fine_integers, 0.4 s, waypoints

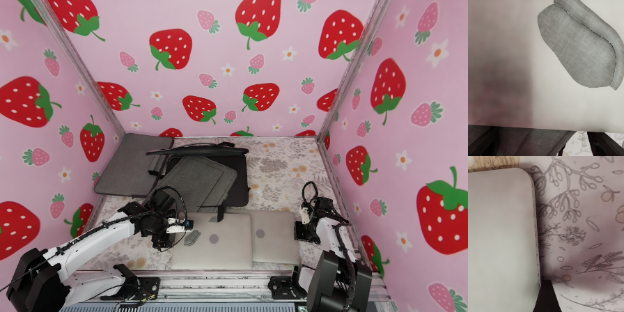R 181 -342 19, 17 15 -97, -11 -98 -17, 0. L 182 173 68, 11 -17 -98, -99 -3 -11, 88. Camera -92 -88 879, 63 1 -78, 0 -100 -2
18073,-34189,1856,-29641,1804,-2367,0,18190,17288,6804,21992,-21580,3082,8752

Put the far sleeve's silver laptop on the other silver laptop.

18060,-34185,1846,-29641,1803,-2360,0,18518,11969,6477,22430,-21110,2872,8834
